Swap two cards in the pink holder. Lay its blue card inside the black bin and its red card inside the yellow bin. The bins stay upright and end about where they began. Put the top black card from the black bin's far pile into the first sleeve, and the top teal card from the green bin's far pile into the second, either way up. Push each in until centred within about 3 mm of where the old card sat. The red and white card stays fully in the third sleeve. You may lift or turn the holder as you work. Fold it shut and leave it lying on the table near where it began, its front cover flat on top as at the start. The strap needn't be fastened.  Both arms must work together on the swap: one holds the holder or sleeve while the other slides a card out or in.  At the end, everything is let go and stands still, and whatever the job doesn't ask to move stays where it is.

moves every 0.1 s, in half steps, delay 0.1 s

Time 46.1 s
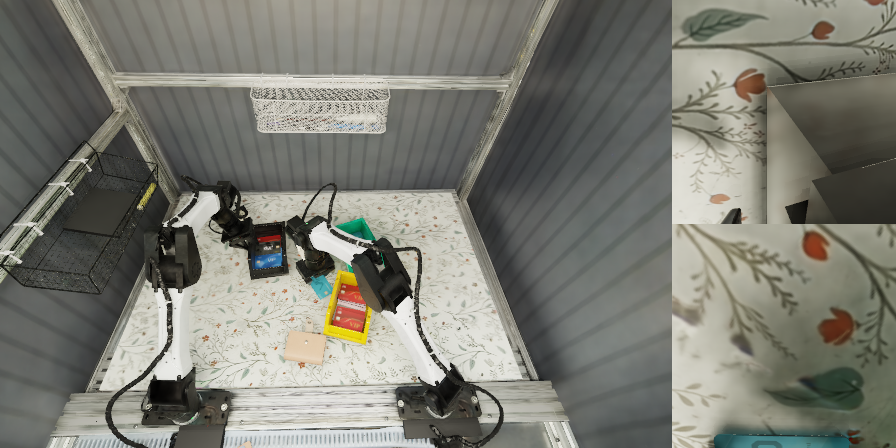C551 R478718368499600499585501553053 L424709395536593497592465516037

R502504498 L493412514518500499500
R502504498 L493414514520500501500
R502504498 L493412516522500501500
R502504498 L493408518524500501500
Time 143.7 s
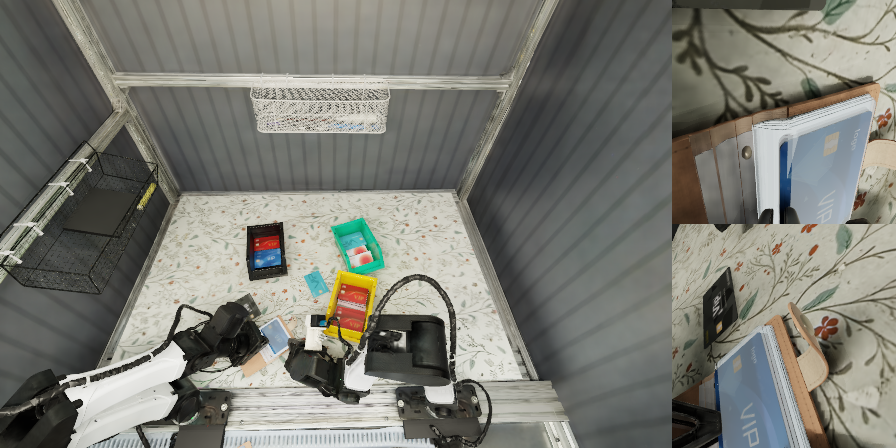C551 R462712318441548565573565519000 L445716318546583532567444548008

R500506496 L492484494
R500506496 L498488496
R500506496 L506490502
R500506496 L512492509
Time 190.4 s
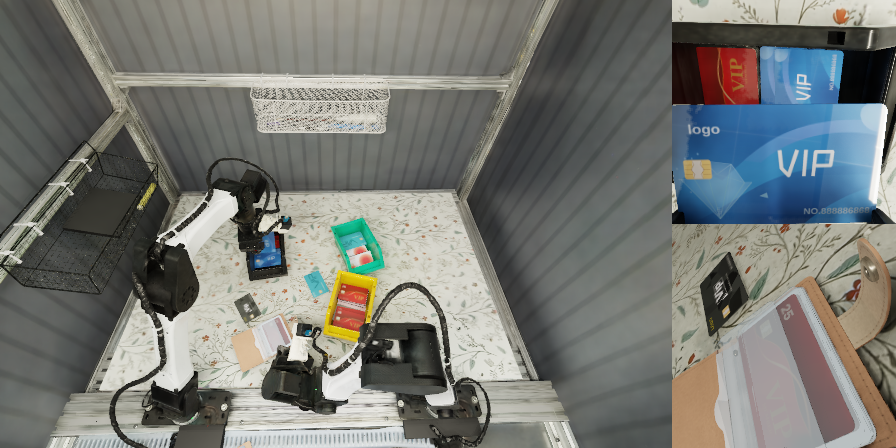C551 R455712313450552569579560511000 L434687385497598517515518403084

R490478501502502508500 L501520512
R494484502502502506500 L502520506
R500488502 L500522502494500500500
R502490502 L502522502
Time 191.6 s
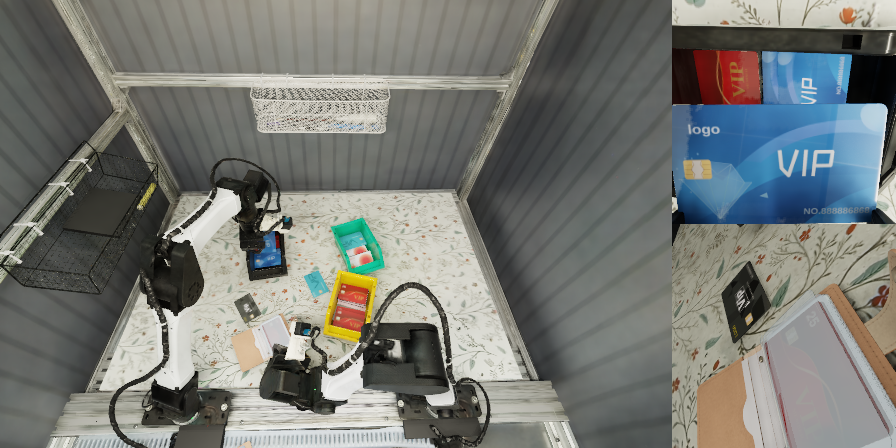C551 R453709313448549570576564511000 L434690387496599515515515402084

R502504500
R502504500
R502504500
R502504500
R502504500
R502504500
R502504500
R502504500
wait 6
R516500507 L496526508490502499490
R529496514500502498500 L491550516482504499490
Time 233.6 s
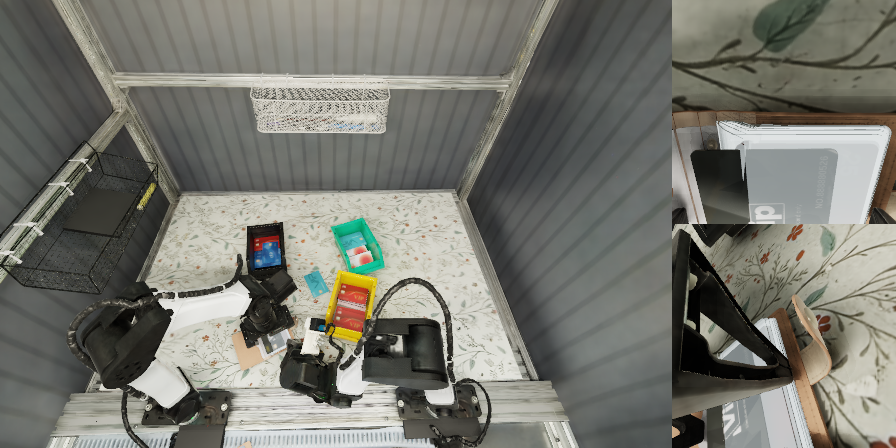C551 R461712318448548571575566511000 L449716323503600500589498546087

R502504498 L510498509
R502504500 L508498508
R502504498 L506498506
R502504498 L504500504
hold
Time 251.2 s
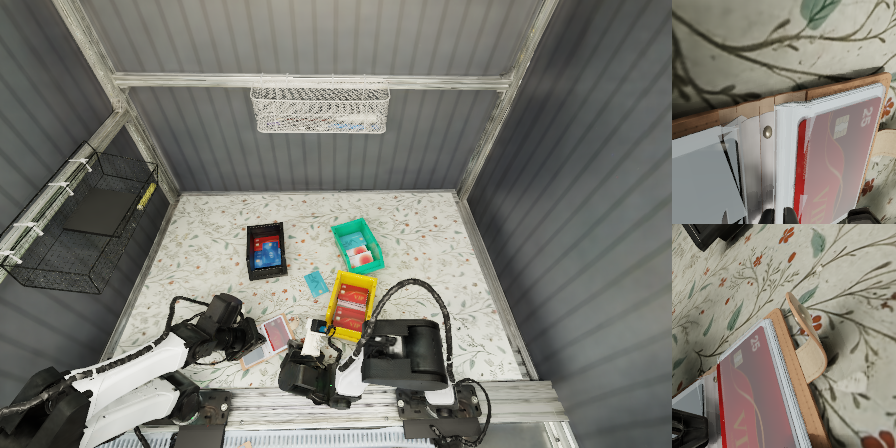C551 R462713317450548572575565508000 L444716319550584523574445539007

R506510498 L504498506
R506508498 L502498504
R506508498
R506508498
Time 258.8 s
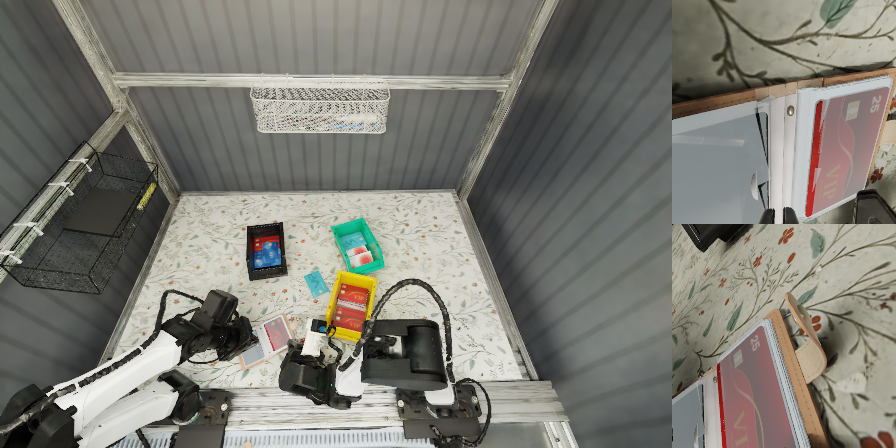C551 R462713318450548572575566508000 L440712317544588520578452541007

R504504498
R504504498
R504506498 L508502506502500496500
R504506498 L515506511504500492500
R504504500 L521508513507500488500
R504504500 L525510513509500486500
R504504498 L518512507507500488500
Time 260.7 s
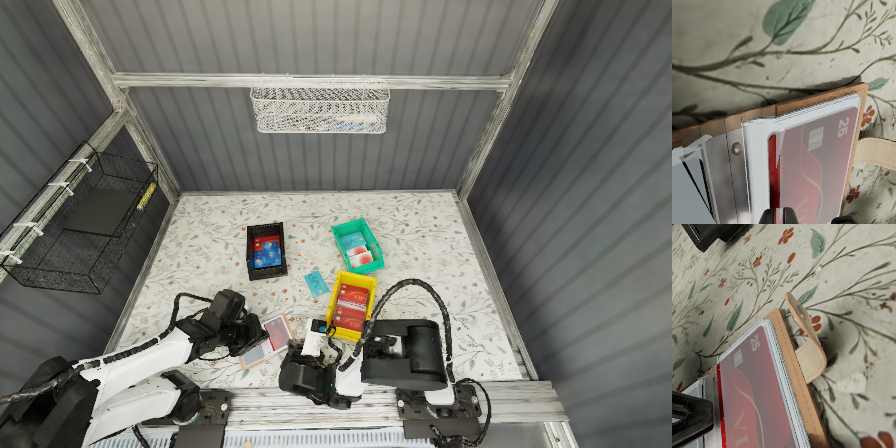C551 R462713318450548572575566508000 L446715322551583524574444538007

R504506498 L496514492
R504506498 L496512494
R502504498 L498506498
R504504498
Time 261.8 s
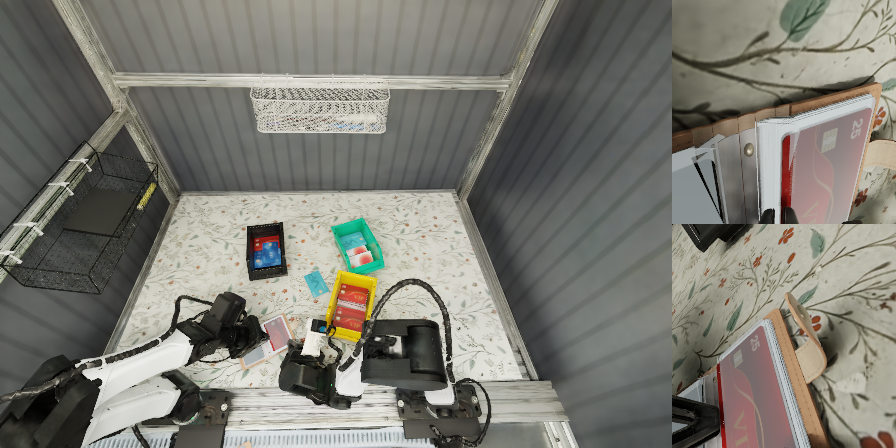C551 R462713318450548572575566508000 L446716321550583524574444539007

R504506498 L504506502
R504506498 L506504504
R504504498 L506506504
R504506498 L506504504
R504504498 L508502506
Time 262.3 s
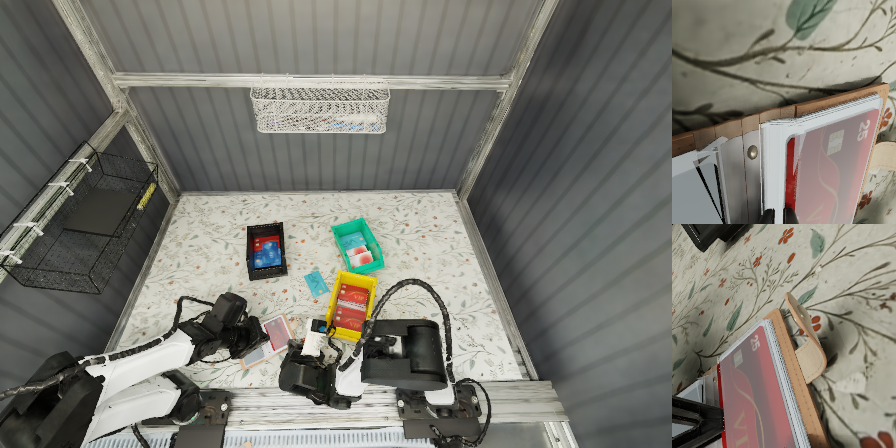C551 R462713318450548572575566508000 L446717321549584524574445539007

R502504498 L508500506
R504504500 L508500506
R502506498 L506500506
R502504498 L502502502
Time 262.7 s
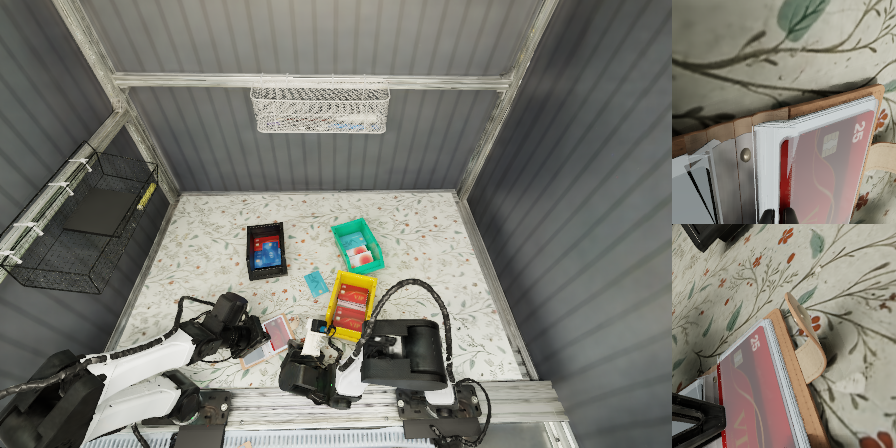C551 R462713318450548572575566508000 L447717321550583525573444539007

R502504498 L500504500
R502504498 L498506498
R502504498 L498506498
R502504498 L498506498
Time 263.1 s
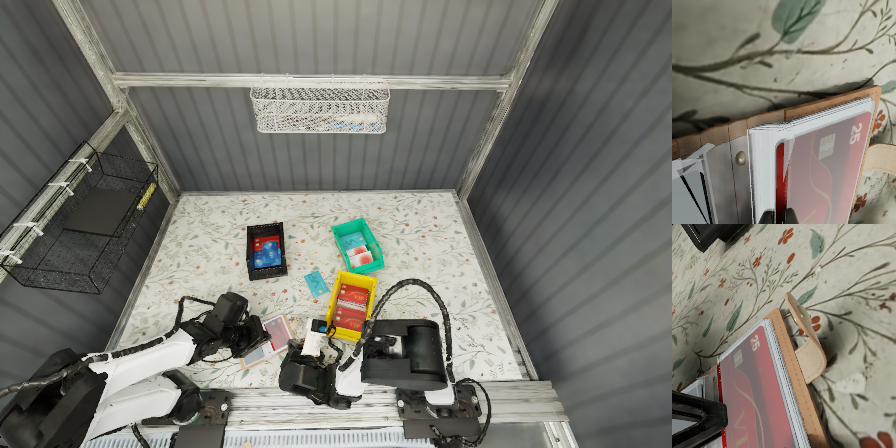C551 R462713318450548572575566508000 L447717321550583525573444538007

R502504498 L492498496
R502504498 L484490491
R502504498 L479484487
R504506498 L477482485
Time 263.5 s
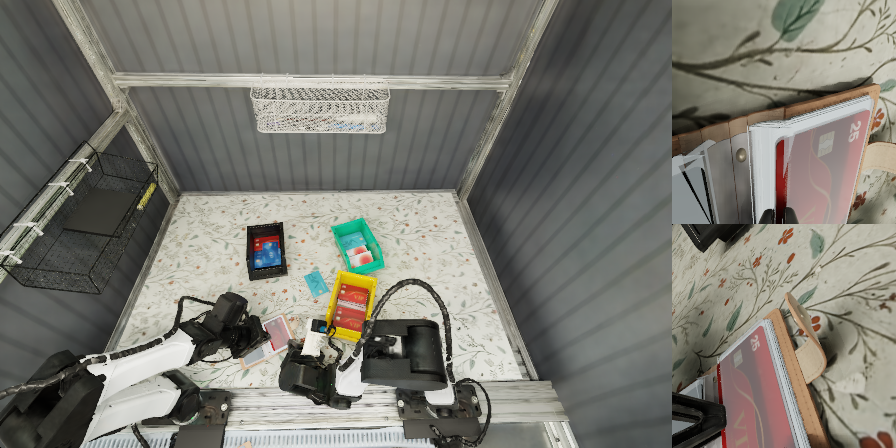C551 R462713318450548572575566508000 L446716321550583525573444538007

R502504498 L485494487
R502504498 L495506490496504502500
R502504498 L502510494496504502500
R502506498 L506510496
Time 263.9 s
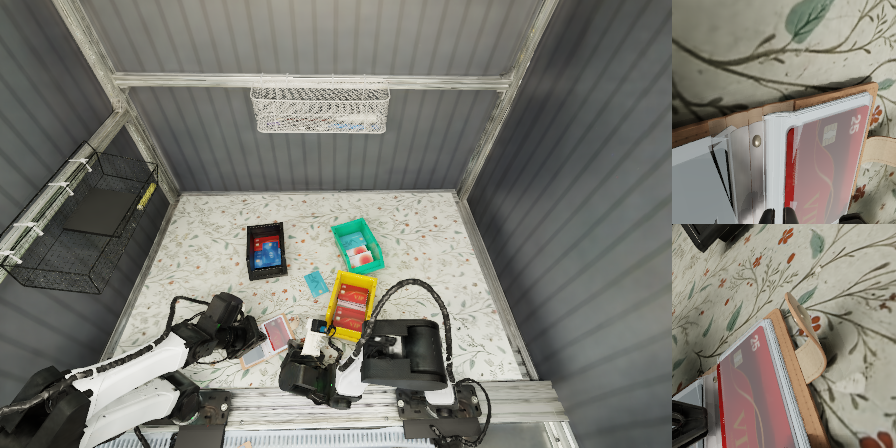C551 R462713318450548572575566508000 L444715320549583525573445539007

R502504498 L506504502
R502504498 L506498502
R502504498 L504496502
R502506498 L504496502
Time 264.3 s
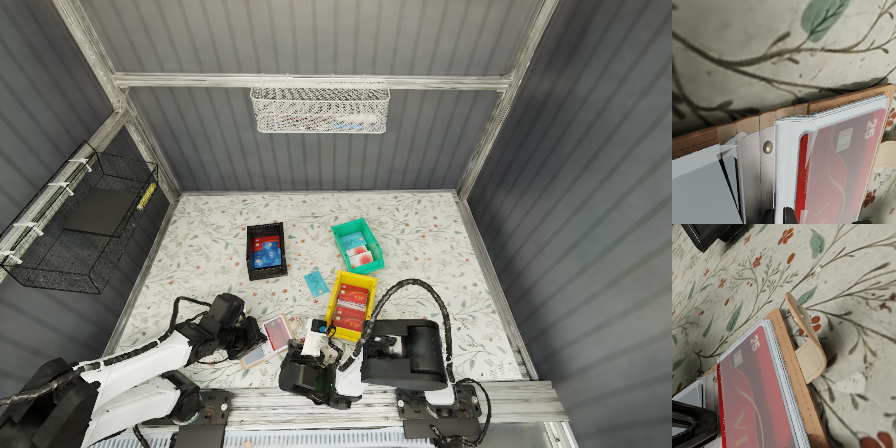C551 R462713318450548572575566508000 L444717320549584524574446540007

R502504498 L504496500
R502504498 L502496500
R502504498 L502496500
R502504498
R504506498
R502504498
R502504498
R502504498
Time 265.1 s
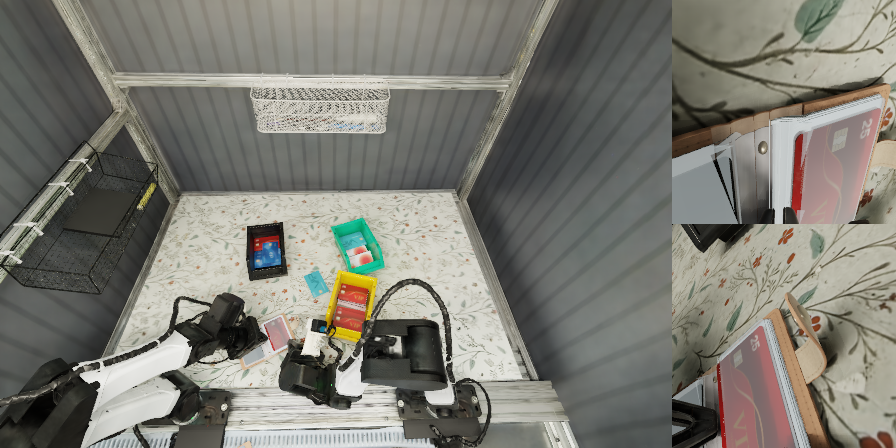C551 R462713318450548572575566508000 L445716320549583525574445539007

R502504498
R502504498
R502506498
R504506498 L502500500
R502504498 L504500502
R502504498 L504500504
R502504498 L506500504
R502504498 L506500504
R504506498 L506498506
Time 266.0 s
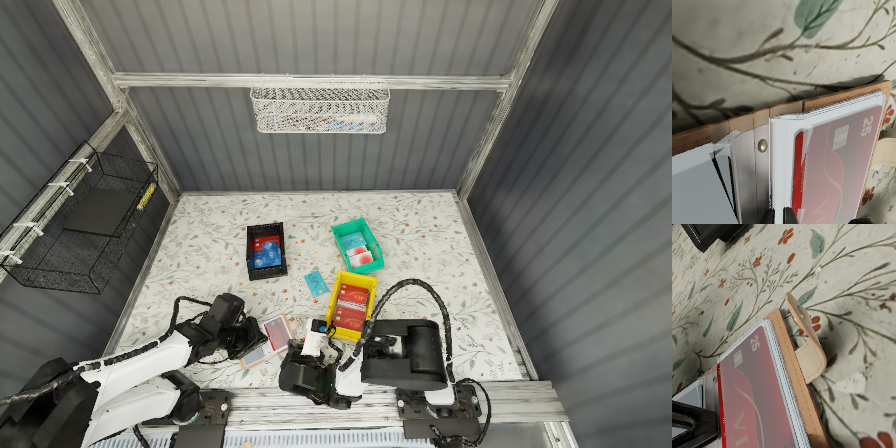C551 R462713318450548572575566508000 L445717320549584524574445539007

R502504498 L506496508
R502504498 L506496508
R502504498 L506494508
R502506498 L504494508
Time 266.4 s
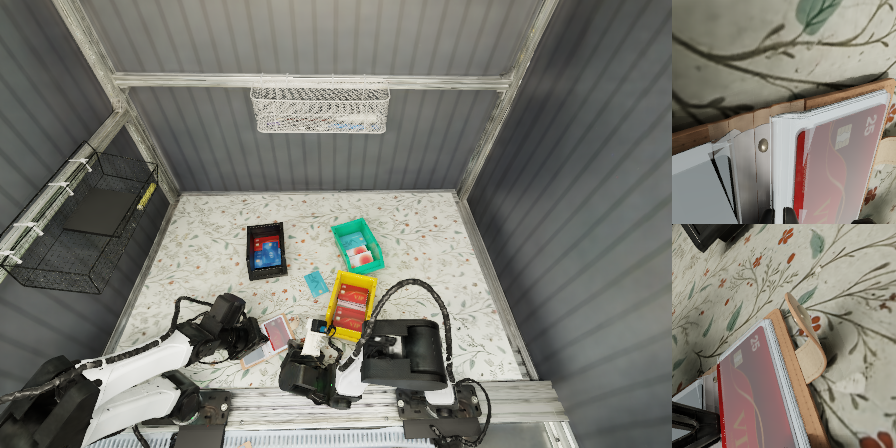C551 R462713318450548572575566508000 L445717320549584523574445539007

R502506498 L502494508
R502506498 L502496504
R502506498
R504506498
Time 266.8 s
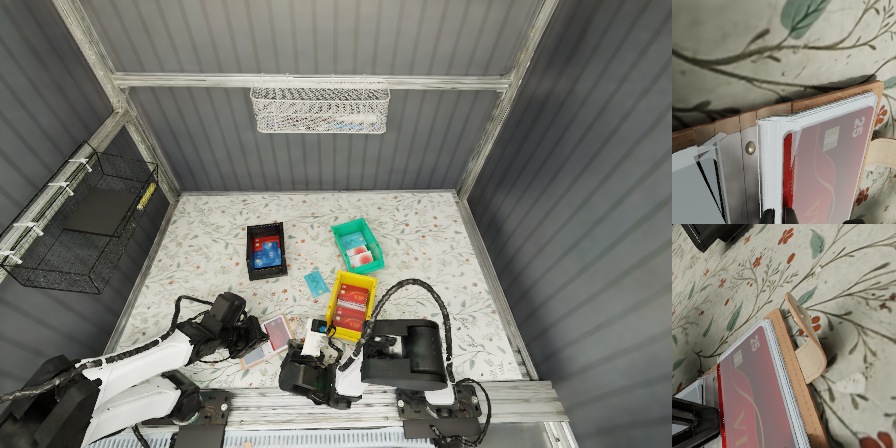C551 R462713318450548572575566508000 L446716321550583524574444539007

R502506498
R502504498
R502504498 L500502502
R504506498 L500504502
R504506498 L502506502
R502504498 L502508500
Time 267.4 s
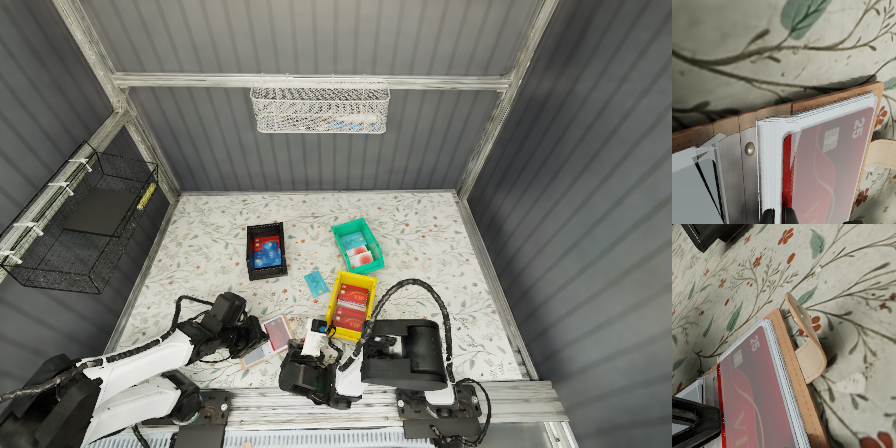C551 R462713318450548572575566508000 L446716321550583524574445539007

R502504498 L502508500
R502506498 L500508500
R502506498 L498508498
R504506498 L498508496
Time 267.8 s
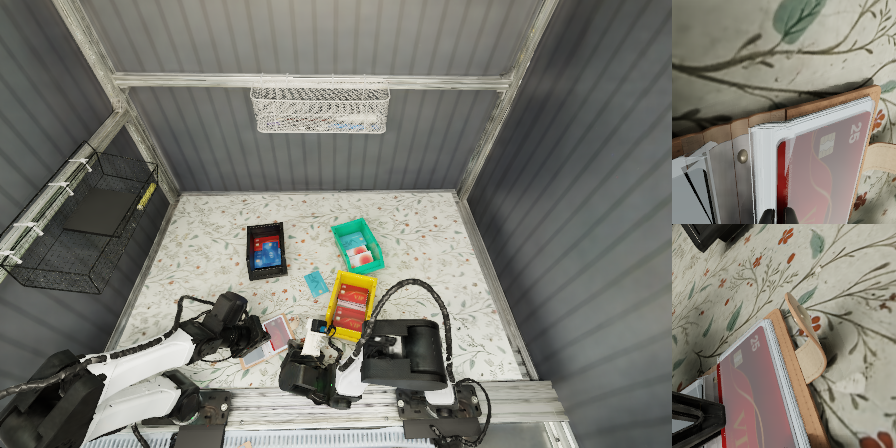C551 R462713318450548572575566508000 L447717321550583525573444538007

R502504498 L496508496
R502504498 L496508494
R502506498 L496508494
R502504498 L494508494
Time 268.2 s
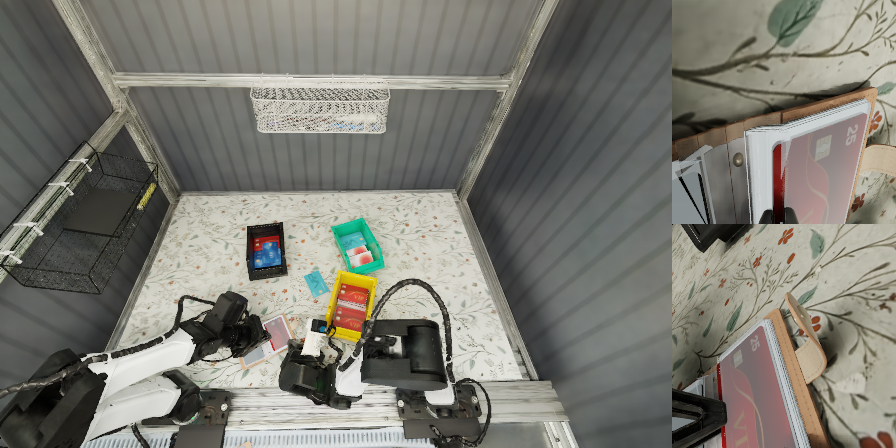C551 R462713318450548572575566508000 L447717322550583525573444538007

R502504498 L496508494
R502504498 L496508494
R502504498 L496506496
R502506498 L496506496
R502504498 L496506496
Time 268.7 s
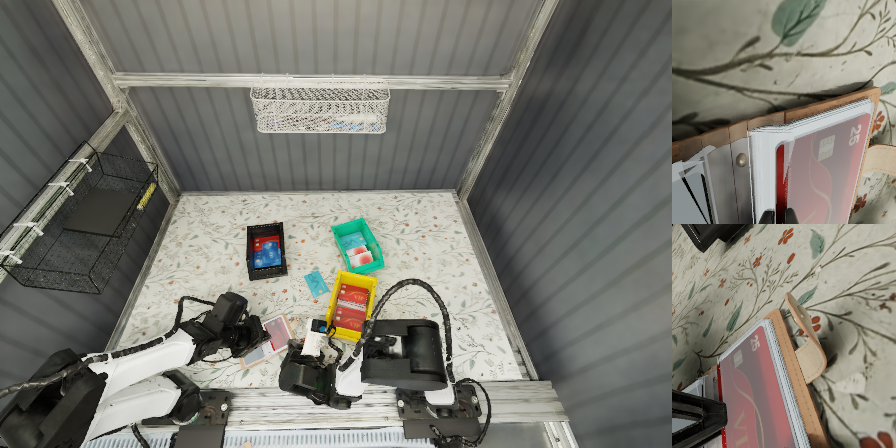C551 R462713318450548572575566508000 L447717322550583525573444538007

R502504498 L496506496
R502504498 L490510491496500504500
R502504498 L485514489494500508500
R502506498 L479518485491500512500
R502506498 L473520480491502514500
R502504498 L467524478489502515500
R502504498 L461528476487500519500
R502506498 L458530472485500523500
R502506498 L452534469485498525500
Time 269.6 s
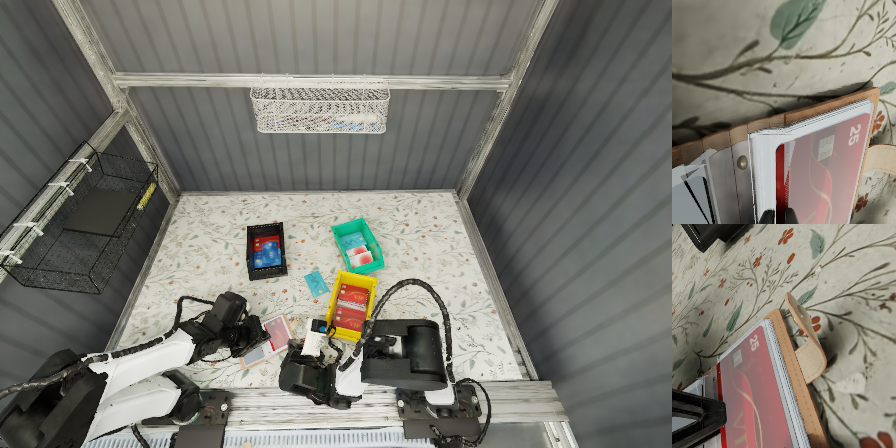C551 R462713318450548572575566508000 L446717322551583525574444537007

R502504498 L446538465482498529500
R502504498 L440542461480498531500
R502506498 L440542461480496531500
R502504498 L440540461478496531500
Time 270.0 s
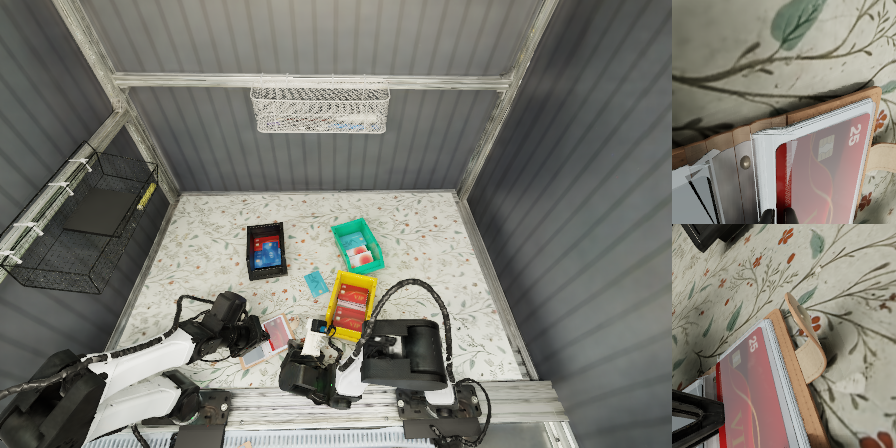C551 R462713318450548572575566508000 L446717322550583525575444535007

R504506498 L442538461480494529500
R502504498 L442538461480494529500
R502504498 L444536461480494529500
R502506498 L446534463480494527500
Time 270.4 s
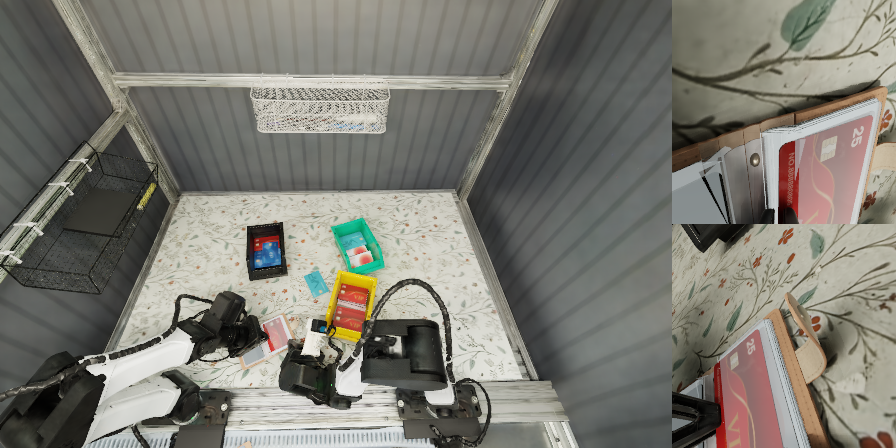C551 R462713318450548572575566508000 L445717321549584524576445536007

R502506498 L448532463480494527500
R502504498 L448532463481496525500
R502504498 L450530463483496525500
R502506498 L452528463483496525500
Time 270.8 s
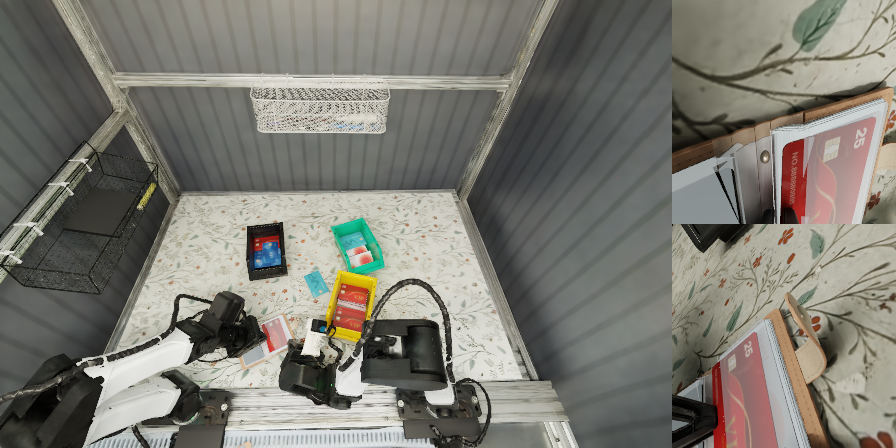C551 R462713318450548572575566508000 L444717321548585524576447536007

R502504498 L454522465483496523500
R502504498 L456516465483496523500
R502506498 L462506468483496519500
R504506498 L470496472485498515500
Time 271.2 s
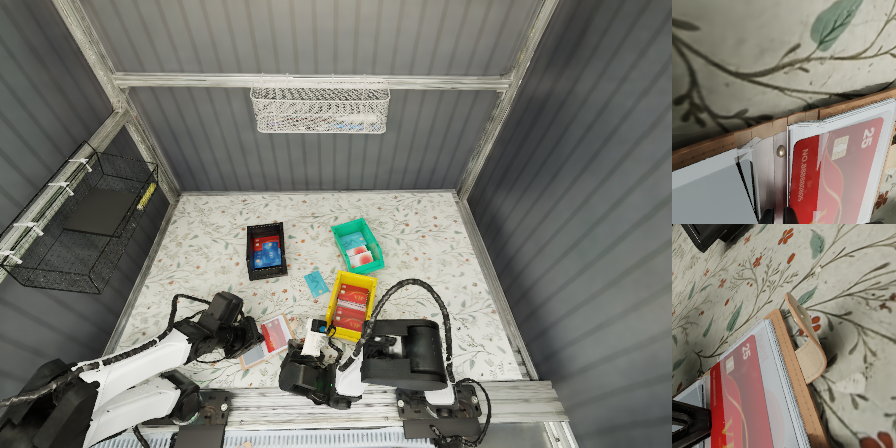C551 R462713318450548572575566508000 L442717320545586523577449538007

R502504498 L483480479492498506500
R502506498 L495466488498498496500
R504506498 L500468494
R504506498 L504472502
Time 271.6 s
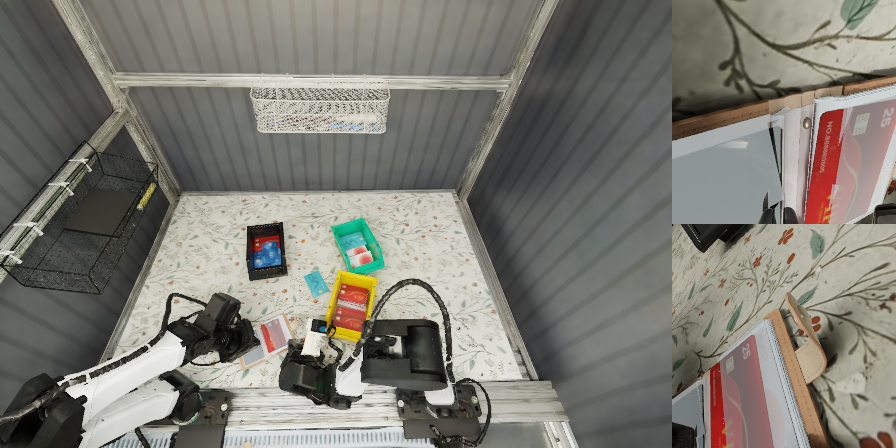C551 R462713318450548572575566508000 L440715317543588521578452539007

R502504498 L504482504
R502504498 L506482506
R502506498 L505480510
R502506498 L507480510
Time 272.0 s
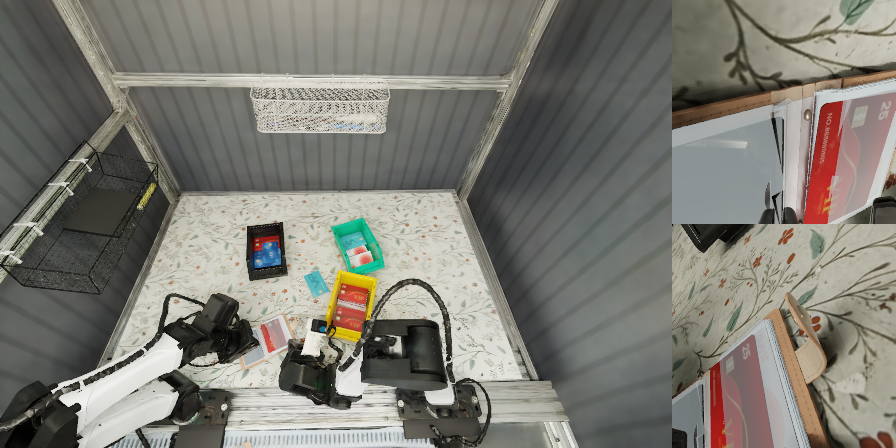C551 R462713318450548572575566508000 L439715316543588521578452540007

R502504498 L506482508
R502504498 L506488504
R502504498 L502494502
R502504498
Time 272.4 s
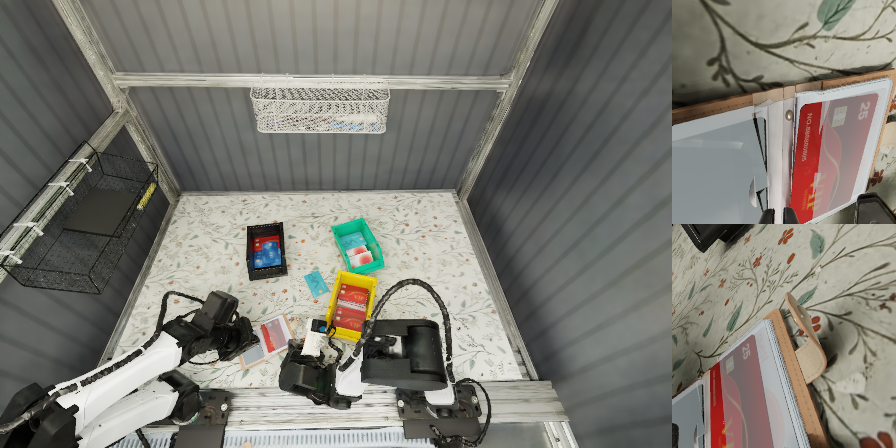C551 R462713318450548572575566508000 L440713317544587522577451540007

R502506498
R502506498
R504506498
R502504498
R502506498 L502504506502500496500
R502506498 L505506510502500492500
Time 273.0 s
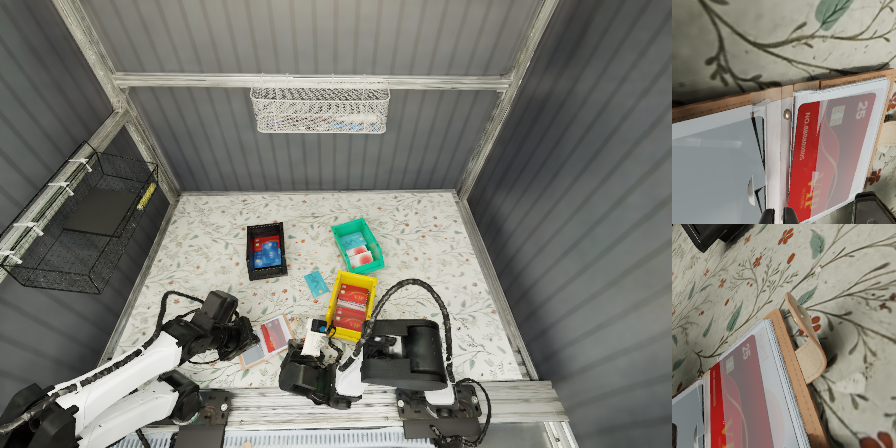C551 R462713318450548572575566508000 L440712318545587521577450540007

R502504498 L507510514505502490500
R502504498 L509514515507504490500
R502504498 L506516506506504492500
R502506498 L506520500504504496500
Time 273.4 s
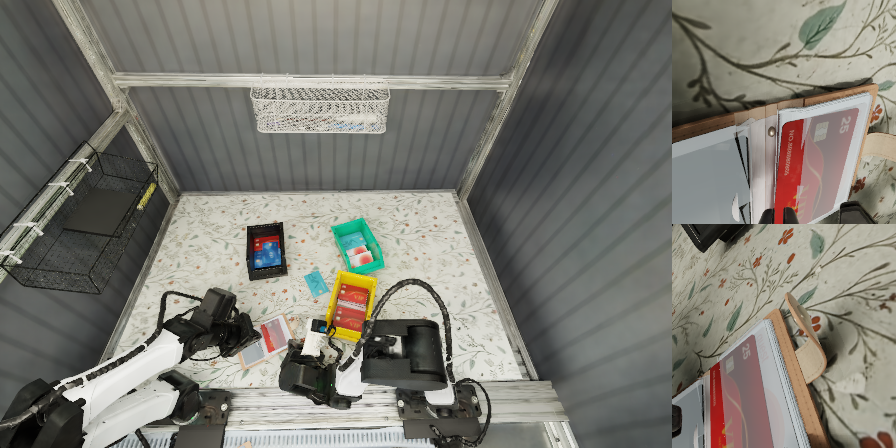C551 R462713318450548572575566508000 L441712321548584524574446541007

R502506498 L508522500502504498500
R502504498 L508524500
R502504498 L508526498
R504506498 L506522494
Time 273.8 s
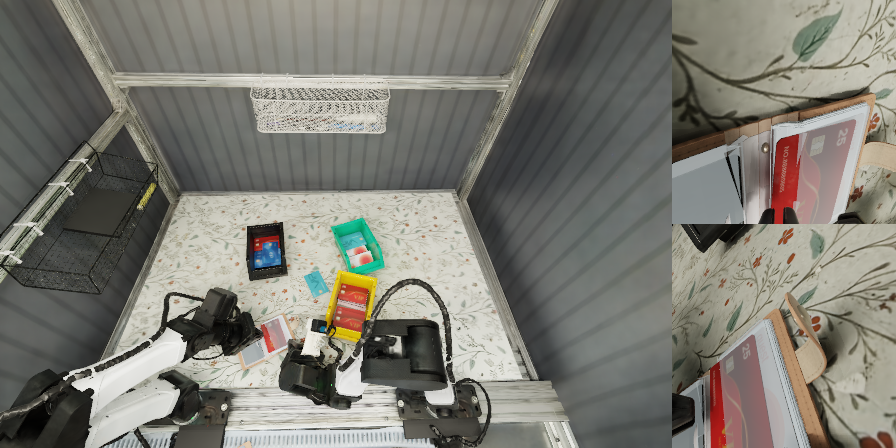C551 R462713318450548572575566508000 L442714322549583525573445540007

R502506498 L504518492
R502504498 L500514492
R502506498 L498514492
R502506498 L499516490
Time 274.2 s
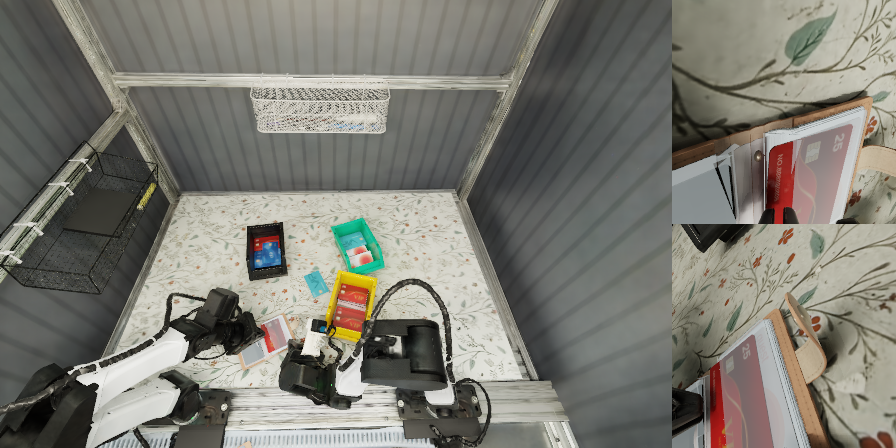C551 R462713318450548572575566508000 L443714323550583525573444539007

R502504498 L497516490
R502504498 L497514490
R504506498 L498508494
R502506498
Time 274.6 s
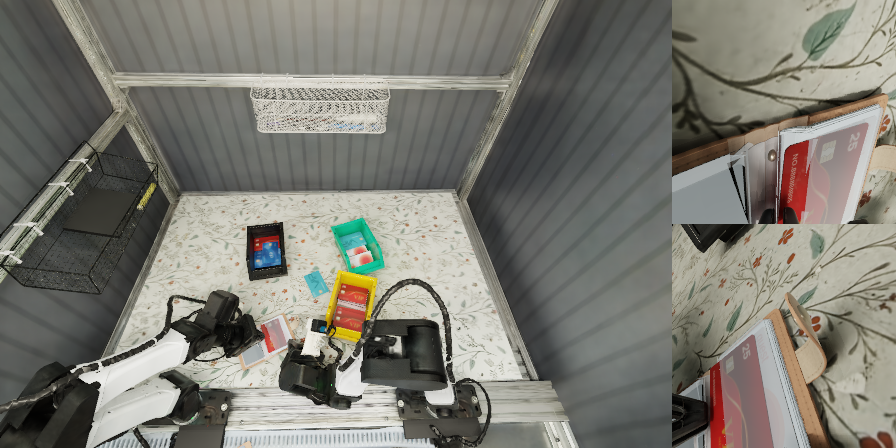C551 R462713318450548572575566508000 L443716321550583524573445540007

R502506498
R502504498
R502504498
R502506498 L500506500
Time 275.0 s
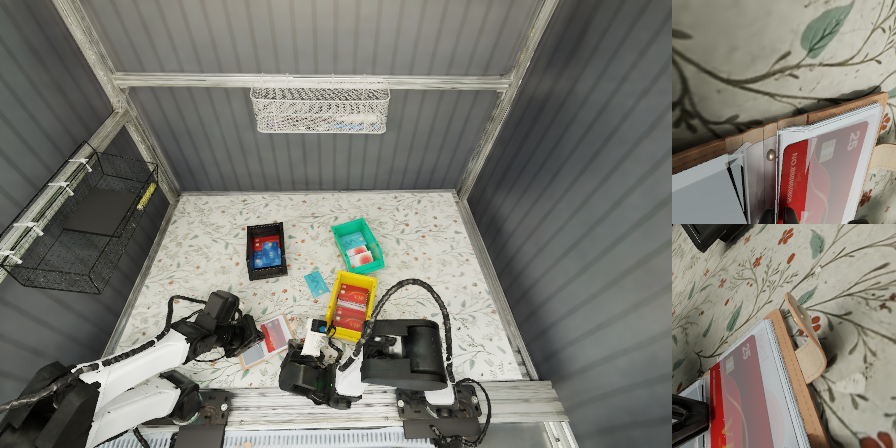C551 R462713318450548572575566508000 L443716321550583524573444539007

R502506498 L502508500
R502504498 L502510502
R502504498 L504510504
R502506498 L502508504
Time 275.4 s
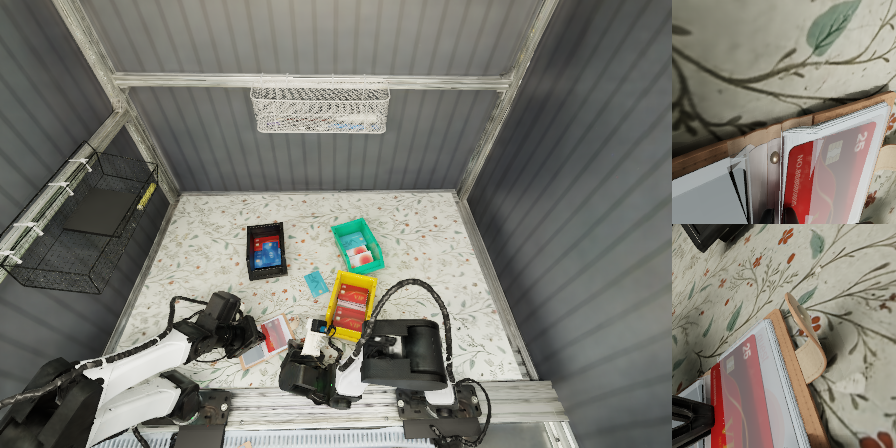C551 R462713318450548572575566508000 L443717321550583524573444539007

R502504498 L500508502
R502506498 L490512495498500504500
R502504498 L482516491496498508500
R502504498 L475520487493498512500
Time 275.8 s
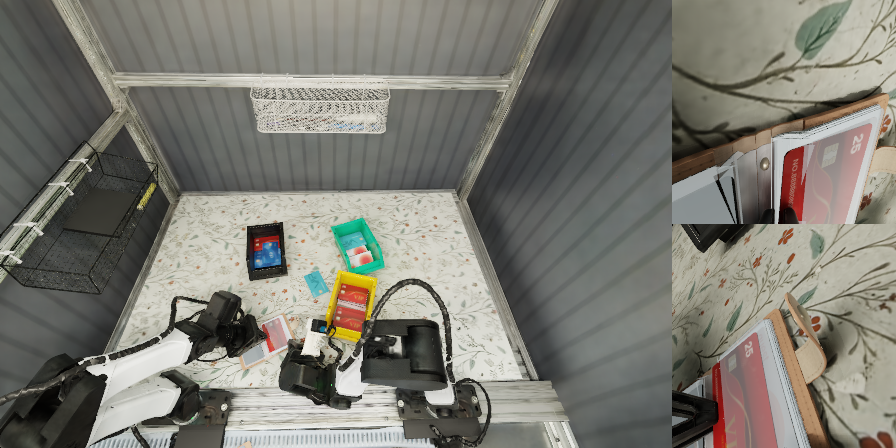C551 R462713318450548572575566508000 L444717322551582524573443538007

R502506498 L469524482491500516500
R502504498 L463528478491500520500
R502504498 L457532476489498523500
R502504498 L451536473487496525500
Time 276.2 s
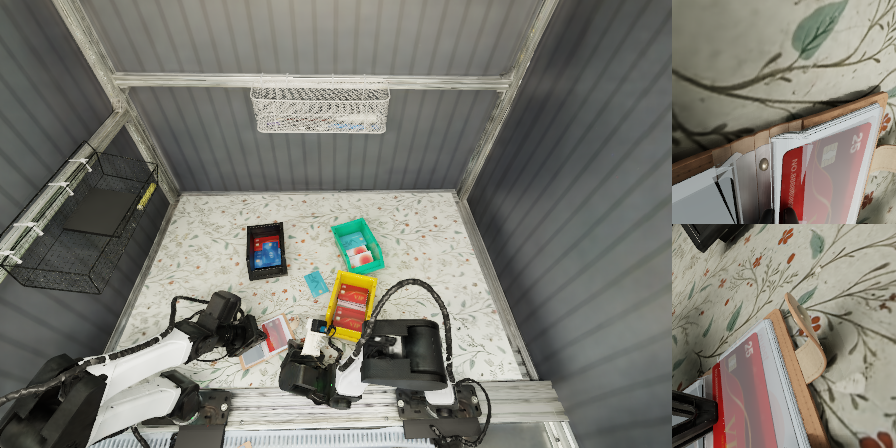C551 R462713318450548572575566508000 L444717322551582524574443536007

R502506498 L444540469484496529500
R502504498 L442540469482494529500
R502506498 L442538467482494529500
R502504498 L442538467480492529500
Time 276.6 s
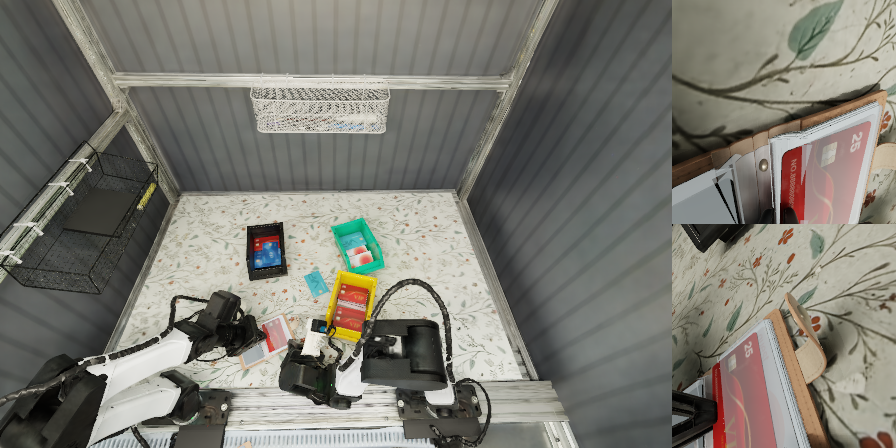C551 R462713318450548572575566508000 L444717322551582524575443534007

R502504498 L444536467480492529500
R502506498 L444536465480492529500
R502506498 L446534465482492527500
R502506498 L446532465482492527500
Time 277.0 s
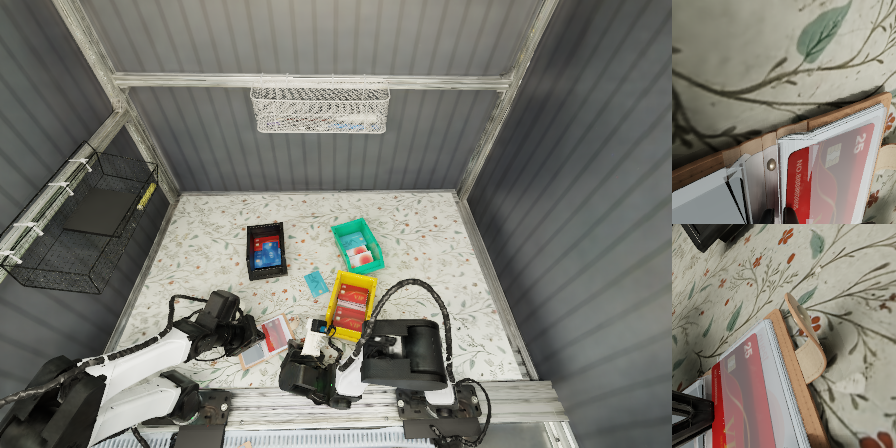C551 R462713318450548572575566508000 L443717322550583524575444535007

R502504498 L448532465482494527500
R502504498 L452520467483494525500
R502506498 L456510467483494523500
R502506498 L462494468485498525500
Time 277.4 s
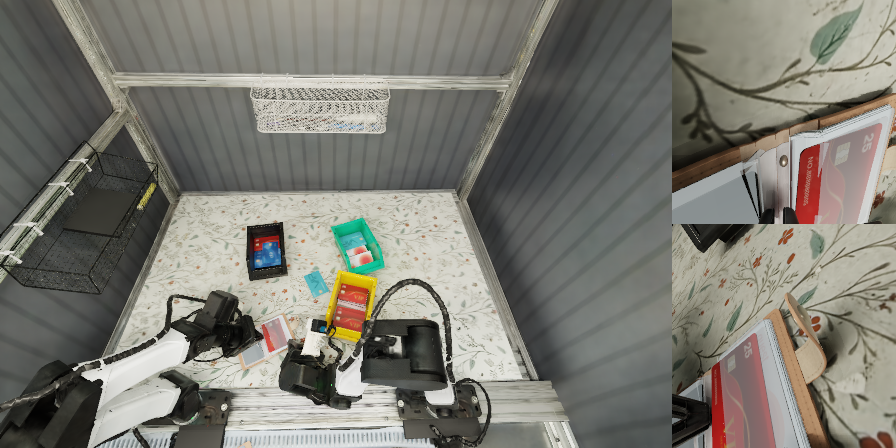C551 R462713318450548572575566508000 L441717321548584524576446536007

R502504498 L470482470487504525500
R502506498 L483470479491512526540
R502506498 L499460488497520524540
R502504498 L500468494503532522540
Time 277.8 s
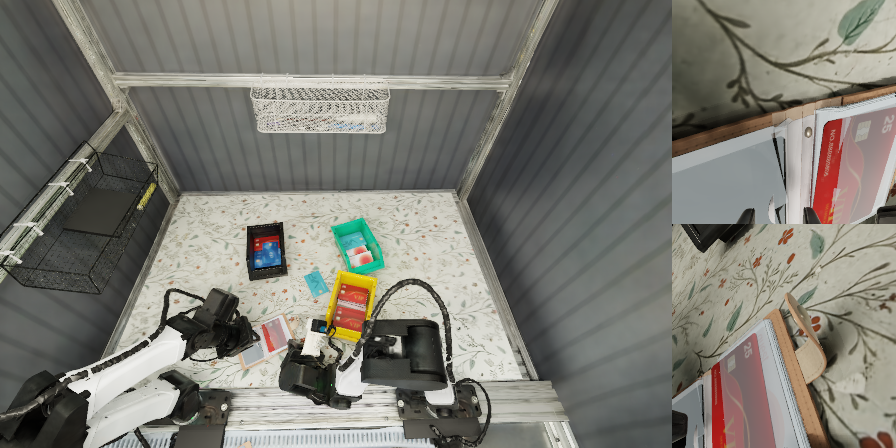C551 R462713318450548572575566508000 L439714319541589519582455537035

R502506498 L494484492503540522540
R502506498 L490494493503548522540
R502504498 L492494496507552520522
R502506498 L496492498509556521507
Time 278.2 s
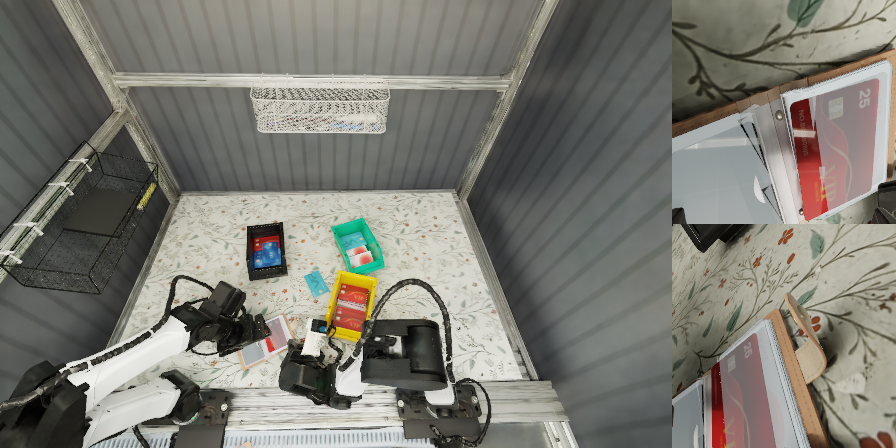C551 R462713318450548572575566508000 L439711318536592513590462520092

R502504498 L496492496509558521500
R502504498 L496490500509558519500
R502506498 L498488502511558519500
R502506498 L498488502511558517500
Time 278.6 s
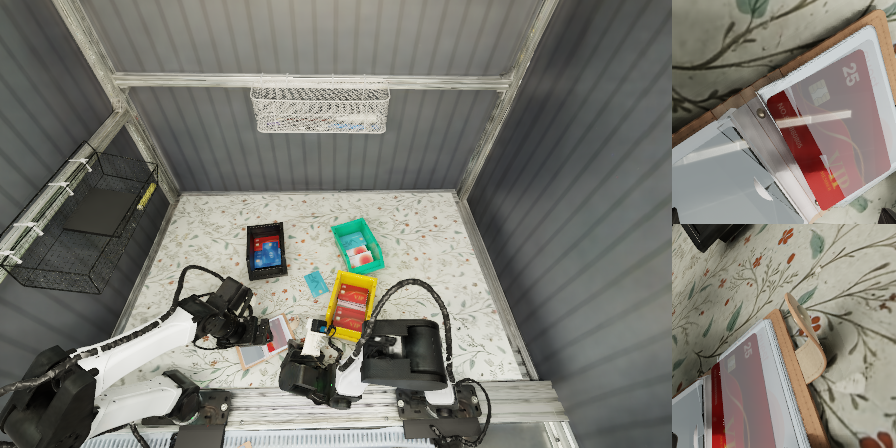C551 R462713318450548572575566508000 L440711318531595507595470494095

R502506498 L500488500511560519500
R502504498 L498488502509558519500
R502504498 L498488502509558519500
R502506498 L498488504509558517500
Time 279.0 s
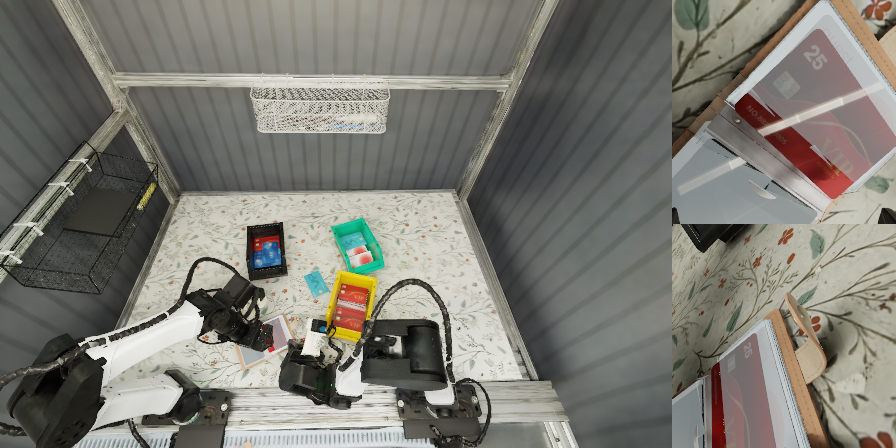C551 R462713318450548572575566508000 L440711318525597504592478467095

R502504498 L498488502509558517500
R502506498 L498488502509558519500
R504506498 L498488502509558519500
R502506498 L498488502509558519500
